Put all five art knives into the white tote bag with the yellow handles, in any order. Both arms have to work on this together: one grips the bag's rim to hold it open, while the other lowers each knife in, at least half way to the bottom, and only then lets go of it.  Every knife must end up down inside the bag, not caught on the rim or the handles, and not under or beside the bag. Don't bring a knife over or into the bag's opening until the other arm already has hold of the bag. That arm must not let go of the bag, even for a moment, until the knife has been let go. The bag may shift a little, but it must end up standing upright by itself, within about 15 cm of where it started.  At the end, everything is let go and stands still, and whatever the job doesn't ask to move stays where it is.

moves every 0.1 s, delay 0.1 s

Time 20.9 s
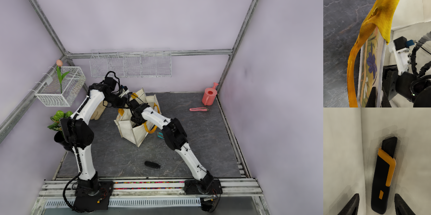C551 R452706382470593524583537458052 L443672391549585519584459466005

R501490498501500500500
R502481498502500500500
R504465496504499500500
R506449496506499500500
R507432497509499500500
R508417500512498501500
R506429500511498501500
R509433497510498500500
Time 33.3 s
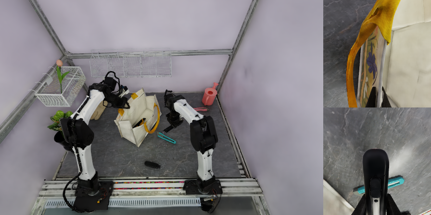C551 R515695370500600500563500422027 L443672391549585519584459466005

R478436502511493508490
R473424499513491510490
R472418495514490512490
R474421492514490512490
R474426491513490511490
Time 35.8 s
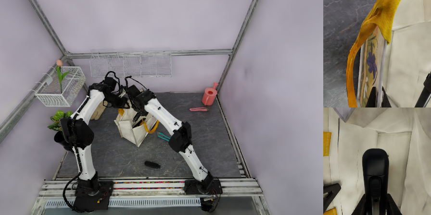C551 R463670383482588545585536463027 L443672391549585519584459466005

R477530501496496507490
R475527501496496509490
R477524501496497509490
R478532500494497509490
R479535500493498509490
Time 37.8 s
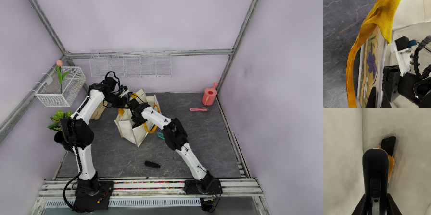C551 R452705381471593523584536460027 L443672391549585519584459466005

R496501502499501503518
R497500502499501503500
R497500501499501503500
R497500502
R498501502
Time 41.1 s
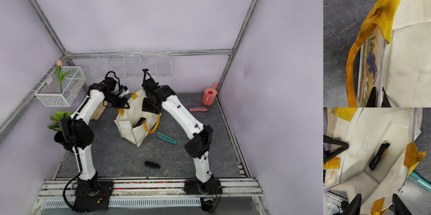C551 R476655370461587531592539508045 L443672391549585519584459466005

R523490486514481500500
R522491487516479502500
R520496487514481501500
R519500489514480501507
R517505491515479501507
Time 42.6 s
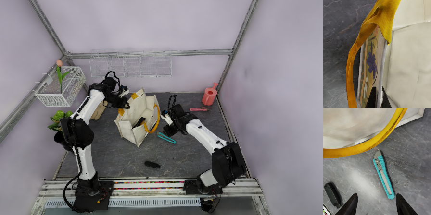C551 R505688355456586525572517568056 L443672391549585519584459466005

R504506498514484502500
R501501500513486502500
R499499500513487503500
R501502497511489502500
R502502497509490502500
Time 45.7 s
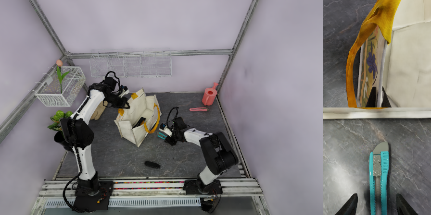C551 R504713356449582526547502588056 L443672391549585519584459466005

R494508507501503499500
R497505504
R498505502
R499506501
R499506501
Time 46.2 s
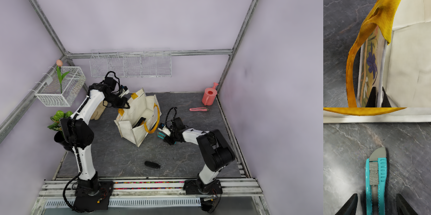C551 R502714358448581528548501588056 L443672391549585519584459466005

R499505501
R499503501
R499500502501500500460
R499498503501500500460
R499499502501500500462
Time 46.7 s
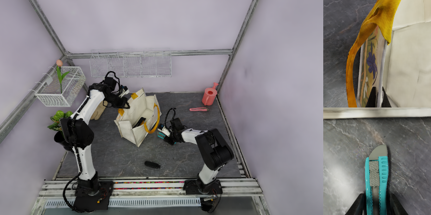C551 R502716357450582528549501587033 L443672391549585519584459466005

R499499502501500500472
R500499501501500500472
R500499501500499500472
R504492498
R508485495
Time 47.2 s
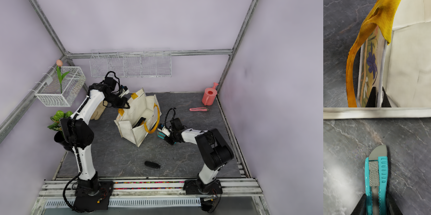C551 R502716358450582528549500587028 L443672391549585519584459466005

R516473491
R521461487
R526455485
R525455481
R518472482497498501490
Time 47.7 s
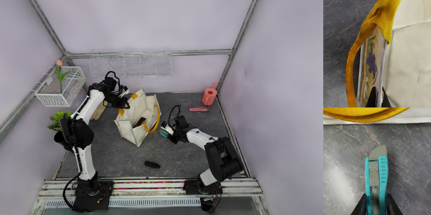C551 R508705356451581531550498586028 L443672391549585519584459466005

R510487484496497501490
R504499487496497501490
R502500491497498501490
R501498494
R501498494
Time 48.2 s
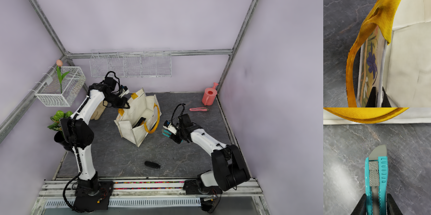C551 R511700353451582529550499587028 L443672391549585519584459466005

R501497496
R500497497
R500498498
hold
hold
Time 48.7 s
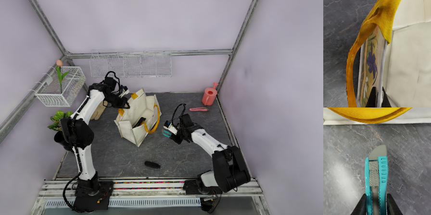C551 R512699352449581528549500587028 L443672391549585519584459466005

hold
hold
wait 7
R497489503499504501490
R495478505499508502490
R490458509498515503490
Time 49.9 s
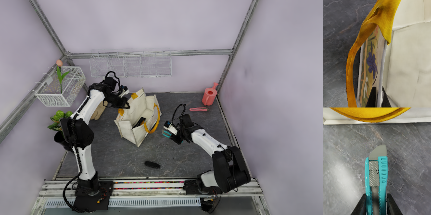C551 R512699351449582528550502587028 L443672391549585519584459466005

R486440514499521504490
R484432515498526506490
R487434513496529506490
R489441511493531505490
R489443511493532505490
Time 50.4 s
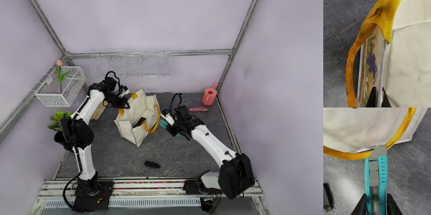C551 R505676356450577540568506573028 L443672391549585519584459466005

R486448513492532505490
R484455515492532505490
R478465519491532505490
R473471522491532504490
R470481526491531504490
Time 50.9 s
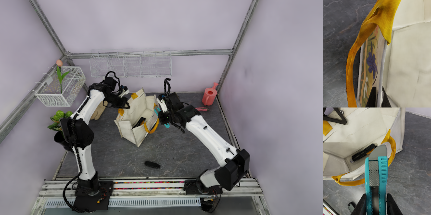C551 R494653361457576549586517548028 L443672391549585519584459466005

R471489528491530503490
R479497523492526502490
R478502523493525502490
R476506524493524502490
R476506523494521502490
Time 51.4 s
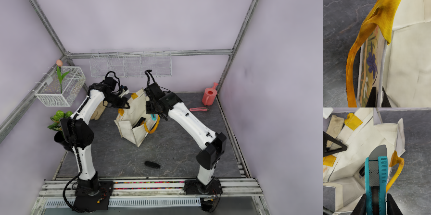C551 R481649370467579551594526520028 L443672391549585519584459466005

R475514523494522502490
R477520521493522502490
R479519518495520501490
R480526516494520501490
R481533513494520501490
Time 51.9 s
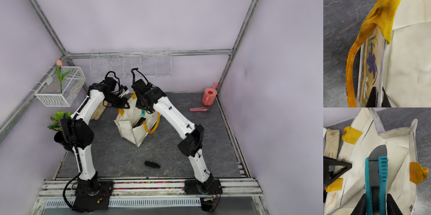C551 R469653379474582551595532496028 L443672391549585519584459466005

R484531511495518501490
R485537509494516501490
R485539508494514502490
R487534508496512502490
R485538506496510503490
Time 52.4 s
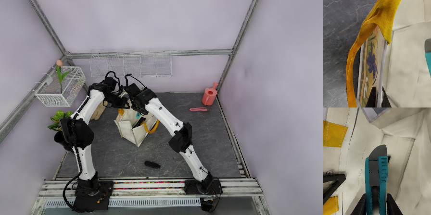C551 R463666382480586546591534476028 L443672391549585519584459466005

R482544505496508504490
R483541504496506503490
R481537505498505506490
R479534507499504508490
R483534506499503506490
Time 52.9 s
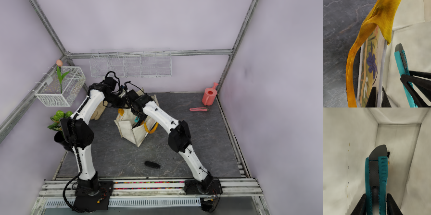C551 R460681382481590540588533466028 L443672391549585519584459466005

R484526507500502507490
R484521510501502507490
R487522509500502506490
R489521509500502505490
R492520508500501503490
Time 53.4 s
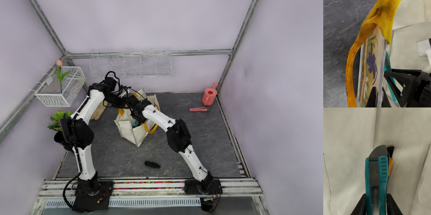C551 R455691382475590536585538464028 L443672391549585519584459466005

R494520508
R496520508500502501490
R498522508
R499524508499502500490
R499523508
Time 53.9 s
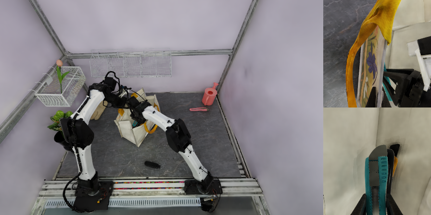C551 R453694382471589535584541464028 L443672391549585519584459466005

R499523509
R500521508500502499490
R500518507500502499520
R501516506500502499520
R501514506500502499518
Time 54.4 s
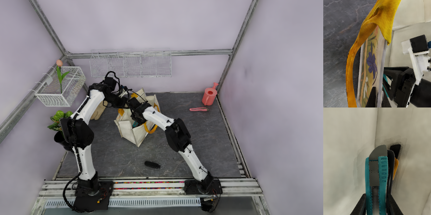C551 R453697383470589534583542464038 L443672391549585519584459466005

R502515505
R502513505500502498500
R502513504500502497500
R502511503500501497500
R502505503
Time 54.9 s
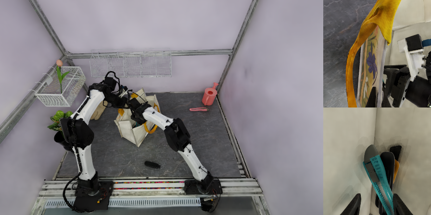C551 R453700384470589534583542463047 L443672391549585519584459466005

R501498503
R501495502
R500495502
R499495501
R499495501
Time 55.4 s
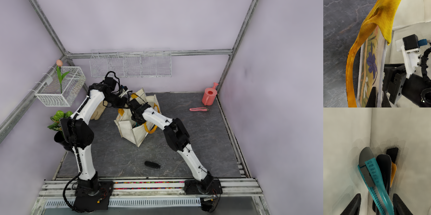C551 R453702384472590534583540462047 L443672391549585519584459466005

R499495501
R499496500
R500498500
hold
hold
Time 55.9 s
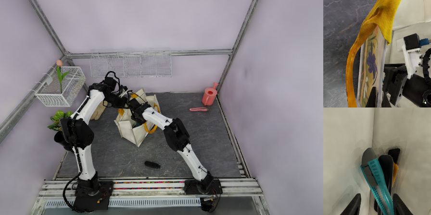C551 R453701385472589535583541463047 L443672391549585519584459466005

R502490498501500499500
R504481497502501497500
R507464496505501495500
R509451495508502493500
R514444495509502492500
R516438492510502491500
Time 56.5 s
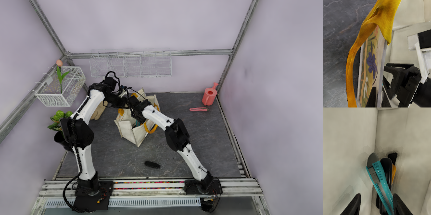C551 R455693386477589540584539462047 L443672391549585519584459466005

R519435494511503492500
R523434496512504492500
R527436500513505494500
R530438502513506495500
R533440506514507497500
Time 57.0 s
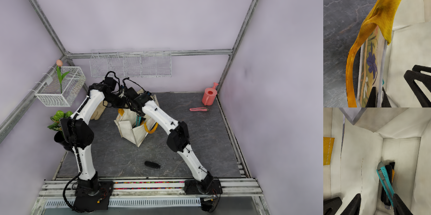C551 R460671388485583553585539464047 L443672391549585519584459466005

R535439511515508499500
R541444515514510500500
R546447520514512501500
R548463520510514500500
R547476519506514499500
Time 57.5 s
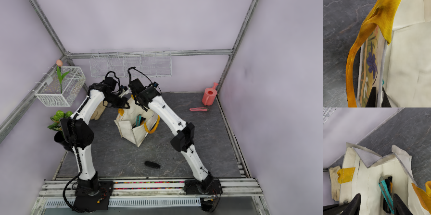C551 R473654394492574567581544461047 L443672391549585519584459466005

R538487514503512499500
R537497512500513499500
R537507511497513499500
R536511510496513499500
R538518511495514498500
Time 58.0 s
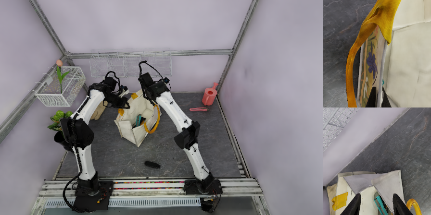C551 R488651400504573568575543449047 L443672391549585519584459466005

R537523511493514498500
R536529510492514497500
R536535510491514497507
R536535510491514497507
R537535509491514497500
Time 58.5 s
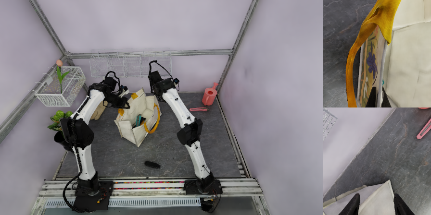C551 R503657406516577562565538435051 L443672391549585519584459466005

R526530506492511497500
R526529505493510498500
R528527505494511498500
R533530506493512498500
R528524506495511498500
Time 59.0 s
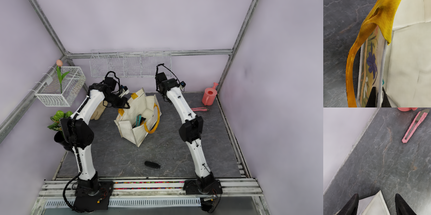C551 R515666409526581552557531424053 L443672391549585519584459466005

R529530505494511498506
R528531505494511498506
R533533505493512498500
R527529505494510498500
R529531504494510498500
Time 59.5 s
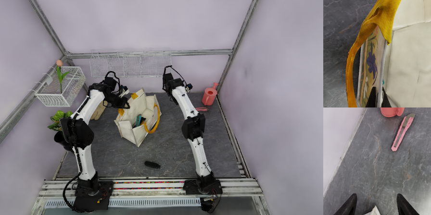C551 R527674413533584543546525415058 L443672391549585519584459466005

R529529503495510498500
R533531504495512498500
R527528504496510498500
R528532504495510498500
R528531504496510498500
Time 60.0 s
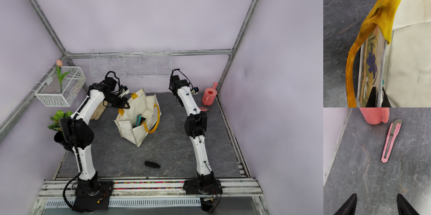C551 R539683415539586534535520409058 L443672391549585519584459466005

R531532504496511498500
R527529503496510498500
R525527502497509497500
R519522501498507498500
R517518500499506498500
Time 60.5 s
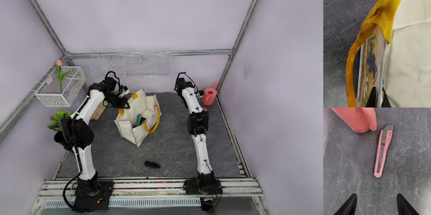C551 R550692417543586526525516405058 L443672391549585519584459466005

R516519500498506498500
R515518499497506498500
R513516499498505498500
R510515499498504498500
R510514497498504498500
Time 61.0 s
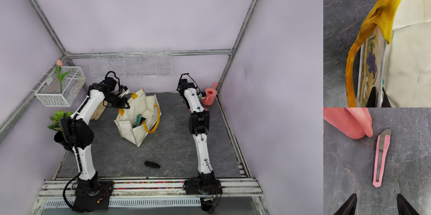C551 R555696418545586524520516403058 L443672391549585519584459466005

R510514498497504498500
R510516497497504498500
R508514497497503498500
R506511496497503498500
R504511495497502498500
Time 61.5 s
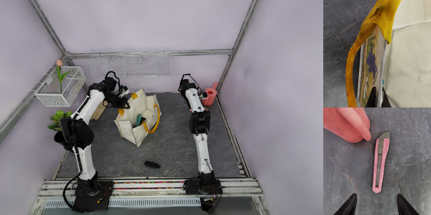C551 R557698419545586523518516403058 L443672391549585519584459466005

R503510495497502498500
R503510496497502498500
R503510495497502498500
R502509496497502499500
R501506497
R501504497
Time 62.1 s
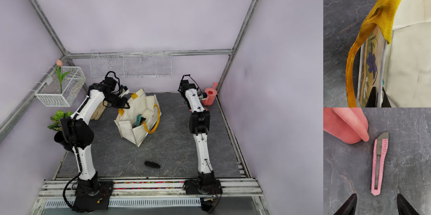C551 R558700418547586521517515403058 L443672391549585519584459466005

hold
R500497500
R500497500
R500497500
R500497501
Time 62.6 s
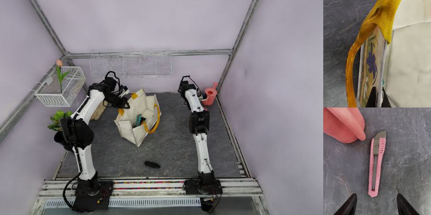C551 R558701418547586519516513402058 L443672391549585519584459466005

R500497501
R500497501
R500498501
hold
hold
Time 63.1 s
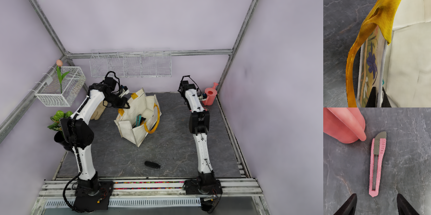C551 R558700418547586520516513402058 L443672391549585519584459466005

hold
hold
R505505500499499500506
R509510500497499499506
R516519501495498499513
R521525502493498499510
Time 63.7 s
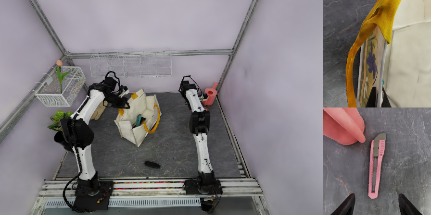C551 R560701418547586519516513402066 L443672391549585519584459466005

R521534504494497499505
R519538505496497499500
R513533505498497500500
R508526508
R503513511503497501500
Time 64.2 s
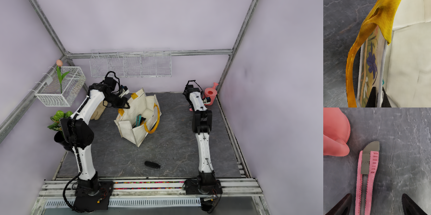C551 R569712417549586512516505401073 L443672391549585519584459466005

R500509508
R498506504
R497507502
R497507500
R497505501
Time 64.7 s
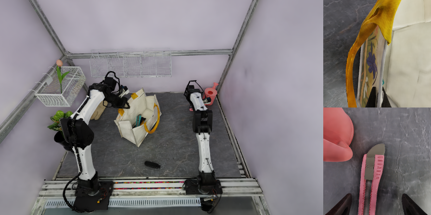C551 R570714419549586514517507402073 L443672391549585519584459466005

R497503501
R497501501
R498501500499500501460
R499501500500500500460
R499500500500500500460
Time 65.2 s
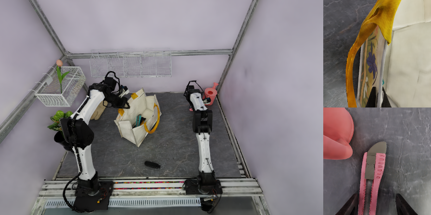C551 R569715419548587515518507402045 L443672391549585519584459466005

R499501500500500500465
R499501499499500500473
R499501499499500500474
R500501500500500500474
R496493496
R492486493
R485473487
R479460481
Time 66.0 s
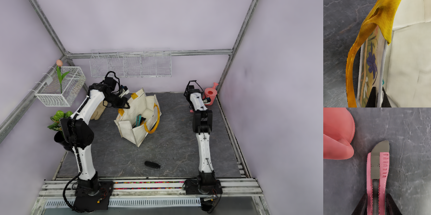C551 R569715419548587515518507402027 L443672391549585519584459466005

R474447478
R473436479
R483447484503502500490
R493461490503503499490
R500474494503503499490
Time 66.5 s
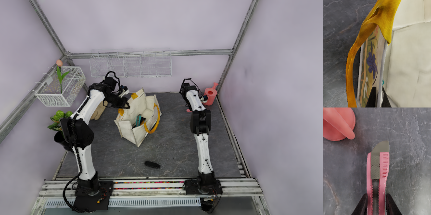C551 R560703413547587514520505402027 L443672391549585519584459466005

R502481495502502499490
R503483496502502499490
R503483497503501499490
R502483499503501499490
R502484500503501499490
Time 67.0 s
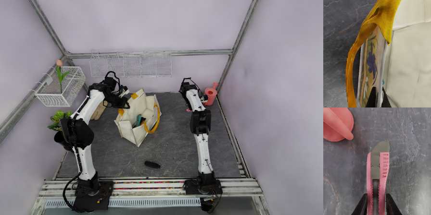C551 R560701412547587513518504402027 L443672391549585519584459466005

R502489500
R502495501
R501498501
hold
hold
